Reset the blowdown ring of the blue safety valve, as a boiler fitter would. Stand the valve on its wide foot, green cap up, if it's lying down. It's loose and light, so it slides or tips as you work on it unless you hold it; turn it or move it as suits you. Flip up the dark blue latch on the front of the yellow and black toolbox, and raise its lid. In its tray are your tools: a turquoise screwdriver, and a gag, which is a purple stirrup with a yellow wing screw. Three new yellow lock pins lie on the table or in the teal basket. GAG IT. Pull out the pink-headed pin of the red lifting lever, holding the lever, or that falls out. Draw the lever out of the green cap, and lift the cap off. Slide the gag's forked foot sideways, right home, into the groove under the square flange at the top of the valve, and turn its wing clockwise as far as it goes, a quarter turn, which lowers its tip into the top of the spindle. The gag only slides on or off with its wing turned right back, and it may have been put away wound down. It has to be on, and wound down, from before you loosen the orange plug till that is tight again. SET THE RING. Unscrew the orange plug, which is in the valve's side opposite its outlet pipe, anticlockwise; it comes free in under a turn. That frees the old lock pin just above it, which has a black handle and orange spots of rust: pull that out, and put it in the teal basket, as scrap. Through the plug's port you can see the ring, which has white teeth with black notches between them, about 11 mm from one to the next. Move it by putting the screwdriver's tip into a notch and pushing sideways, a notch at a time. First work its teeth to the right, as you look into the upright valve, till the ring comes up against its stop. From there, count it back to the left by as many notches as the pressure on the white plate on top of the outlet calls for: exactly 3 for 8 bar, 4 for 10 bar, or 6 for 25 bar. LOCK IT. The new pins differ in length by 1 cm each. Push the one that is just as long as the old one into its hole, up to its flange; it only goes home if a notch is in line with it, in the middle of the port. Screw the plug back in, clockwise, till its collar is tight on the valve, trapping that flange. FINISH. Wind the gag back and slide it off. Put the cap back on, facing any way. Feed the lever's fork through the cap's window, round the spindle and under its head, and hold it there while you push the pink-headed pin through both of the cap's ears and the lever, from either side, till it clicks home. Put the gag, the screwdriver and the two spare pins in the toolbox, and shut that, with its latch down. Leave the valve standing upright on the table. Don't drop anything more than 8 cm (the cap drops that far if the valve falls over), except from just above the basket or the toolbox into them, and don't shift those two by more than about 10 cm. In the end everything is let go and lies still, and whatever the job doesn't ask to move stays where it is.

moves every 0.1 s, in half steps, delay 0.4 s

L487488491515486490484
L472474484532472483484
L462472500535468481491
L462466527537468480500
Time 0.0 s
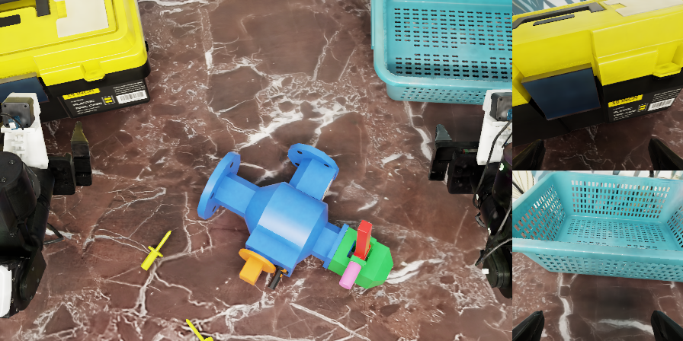C566 R570692350503542591600496499094 L422686351492534594599513504093

L468462549532478484500
L475460559528486489500
L482460555523494493500
L482468549518496496500
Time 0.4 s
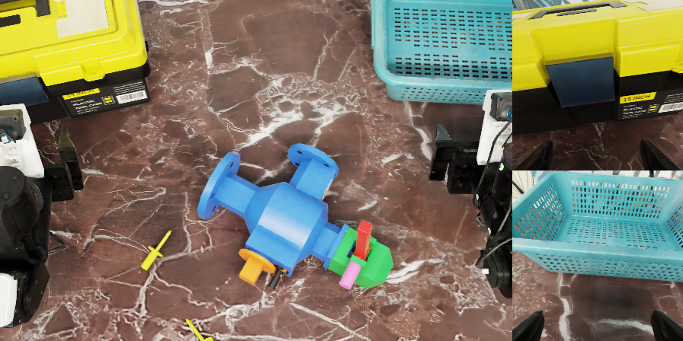C566 R570692350503542591600496499094 L418688349483529594599508515078

L489478532512498497500
L495482518509498496500
L498484510507500497500
L499486507507500497500
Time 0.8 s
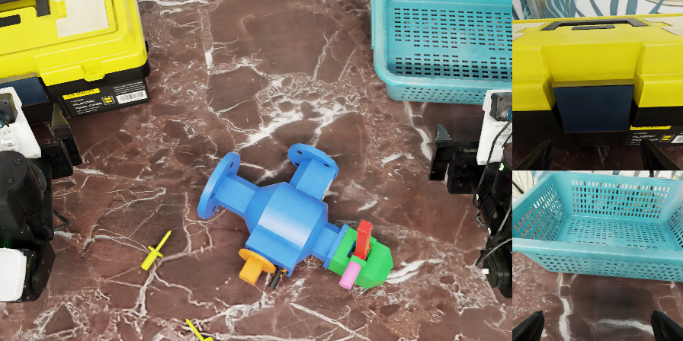C566 R570692350503542591600496499094 L415686358477521595597503522078

L499486507507500497500
L499486507507500497500
L499486507506500499500
L498490505
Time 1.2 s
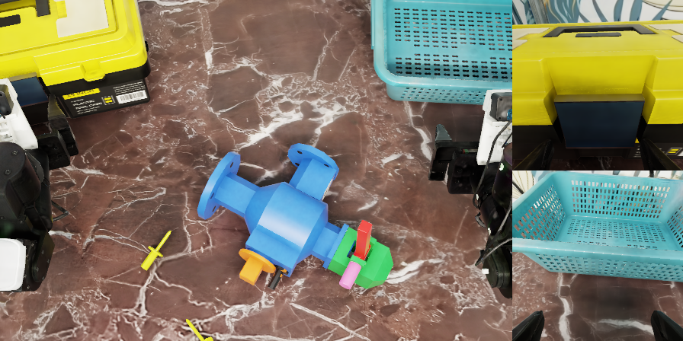C566 R570692350503542591600496499094 L414686359477520595597502523078

L499494503
hold
hold
L500500500502500499495
L500500500500500500495
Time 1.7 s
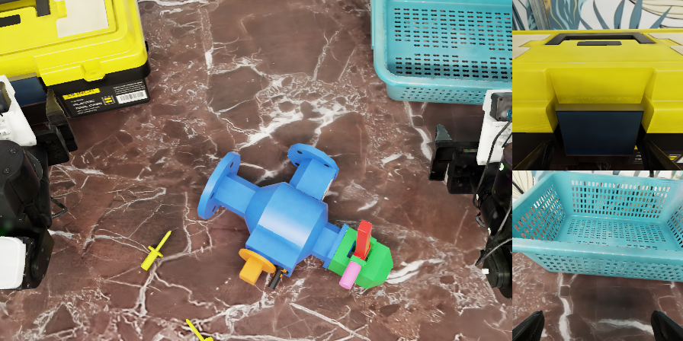C566 R570692350503542591600496499094 L414684360477518596597501523078

L500498500500500500493
L497498499500498500493
L497500499500498500493
L497500499500498500493
L499498498500500500493
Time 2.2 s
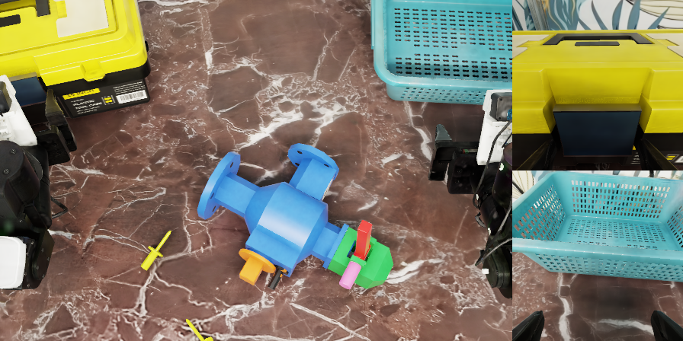C566 R570692350503542591600496499094 L414684360478518596597501522073

L499500498500500500493
L499500498500500500493
L497500499500498500493
L497500499500498500495
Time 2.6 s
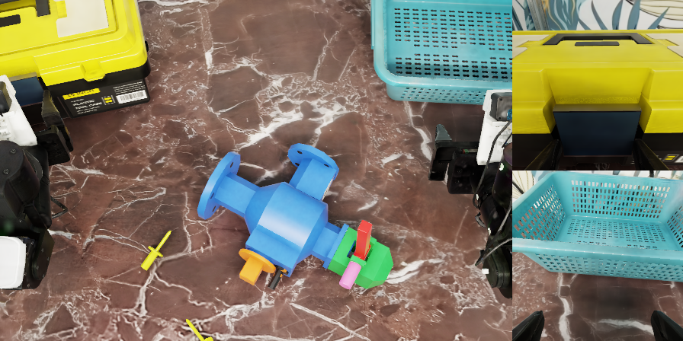C566 R570692350503542591600496499094 L414684360478518596597501522063

L497500499500498500495
L497500499500498500506
hold
hold
